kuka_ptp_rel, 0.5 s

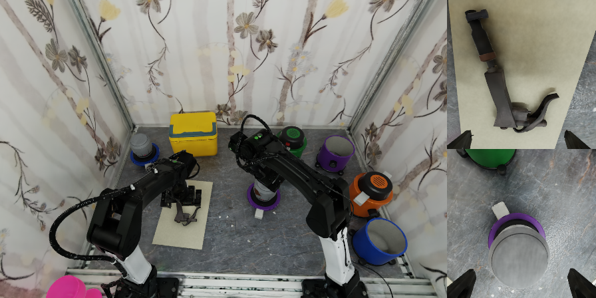R joints 41 120 118 -91 22 85, 333 -96 183, 20 -31 -93, -71 -70 8, 98. L joints -19 97 65 -59 1 -22, 277 210 77, 0 -1 -100, 4 -100 1, 99. Camera -133 39 920, 63 2 -77, 2 -100 -1

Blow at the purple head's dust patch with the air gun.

R: PTP_REL {A1 -7.53, A2 1.86, A3 2.53, A4 -1.47, A5 -10.56, A6 -7.08}
R: GRIP(99.2)
